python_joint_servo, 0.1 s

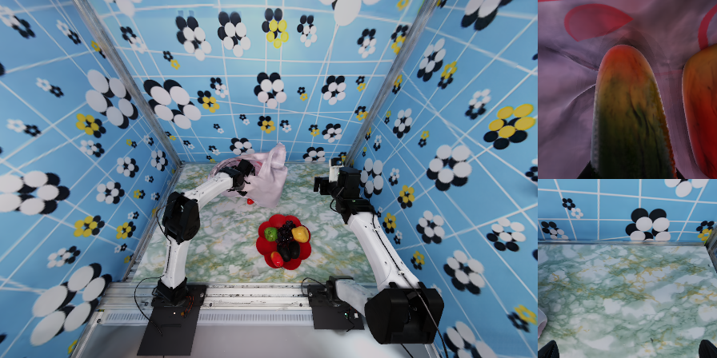R joints 1 71 59 -18 0 -1, 396 -304 254, 86 1 -50, 1 -100 0, 92. L joints -29 127 108 -50 -16 7, 473 103 80, 41 8 -91, -48 -83 -29, 44. Camera -47 -53 799, 64 0 -77, 0 -100 0
right.servo_j([0.010, 1.231, 1.033, -0.321, -0.003, -0.011])
right.gripper.move(0.092)
left.servo_j([-0.499, 2.210, 1.887, -0.881, -0.275, 0.121])
left.gripper.move(0.044)

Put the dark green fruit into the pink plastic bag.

left.servo_j([-0.500, 2.254, 1.895, -0.891, -0.285, 0.115])
left.gripper.move(0.000)
